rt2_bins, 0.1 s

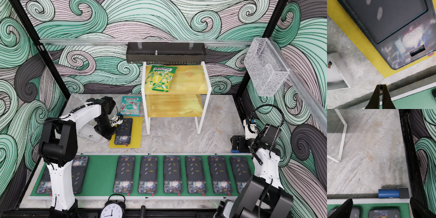R 314 -433 142, 69 1 -72, 0 -100 -1, 90. L 375 220 56, -6 1 -100, -55 -83 2, 4. Camera -130 -60 887, 65 -1 -76, 0 -100 1

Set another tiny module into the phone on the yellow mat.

0 128 128 128 128 128 128 8 130 118 128 127 126 94 251
